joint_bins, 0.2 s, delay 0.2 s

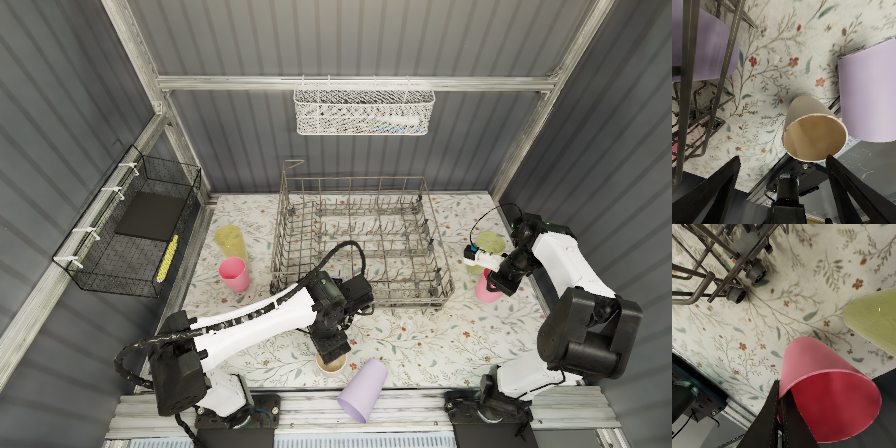R joints -17 90 71 -71 -6 -66, 267 -365 126, 2 11 -99, 76 -65 -6, 4. L joints -60 85 71 -77 -3 -1, 131 96 144, 4 5 -100, -86 -51 -6, 87. Camera -118 68 884, 63 -1 -77, -2 -100 0

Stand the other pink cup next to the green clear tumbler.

129 128 123 134 129 128 0 128 128 128 128 128 128 236
